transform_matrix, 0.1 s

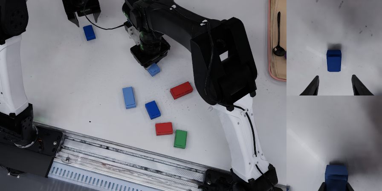R 317 19 30, 2 -1 -100, 75 -66 2, 31. L 403 257 69, -1 1 -100, 55 -84 -1, 53. Camera -97 -71 720, 40 11 -91, 25 -97 -1
right matrix: 0.660 0.751 0.016 0.317 0.751 -0.660 -0.012 0.019 0.001 0.020 -1.000 0.030; gripper: 0.031
left matrix: 0.837 0.548 -0.011 0.403 0.548 -0.837 0.006 0.257 -0.007 -0.011 -1.000 0.069; gripper: 0.053

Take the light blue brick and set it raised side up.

right matrix: 0.667 0.745 -0.012 0.314 0.745 -0.667 -0.013 0.021 -0.018 -0.001 -1.000 0.019; gripper: 0.017
left matrix: 0.837 0.548 -0.014 0.403 0.548 -0.837 0.003 0.257 -0.010 -0.010 -1.000 0.069; gripper: 0.052
